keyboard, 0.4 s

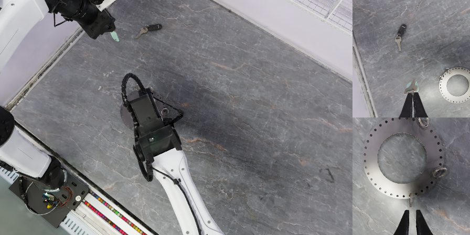R -62 722 166, -12 94 33, 97 3 26, 11. L -171 584 408, 32 92 24, 63 -1 -78, 1. Camera 769, 0 96 27, 100 0 0

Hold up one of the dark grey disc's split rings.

R> a2 f2 w2 k1 e2 j4 x1 L> x1
